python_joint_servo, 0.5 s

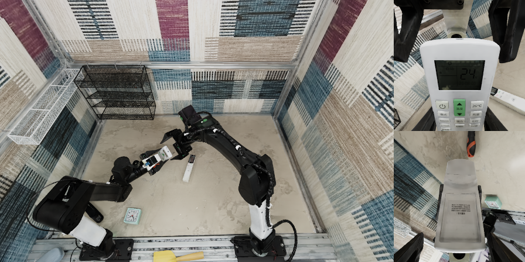R joints 37 112 108 -55 -38 88, 327 59 232, -4 74 -67, -68 -51 -53, 77. L joints -18 91 24 63 32 34, 343 95 165, 62 -78 -8, -69 -51 -51, 54. Camera -114 -61 890, 64 0 -77, -2 -100 -1
right.servo_j([0.640, 1.954, 1.891, -0.952, -0.661, 1.541])
right.gripper.move(0.077)
left.servo_j([-0.323, 1.594, 0.419, 1.102, 0.567, 0.593])
left.gripper.move(0.054)

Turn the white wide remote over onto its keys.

right.servo_j([0.646, 1.953, 1.859, -0.927, -0.657, 1.551])
right.gripper.move(0.076)
left.gripper.move(0.042)
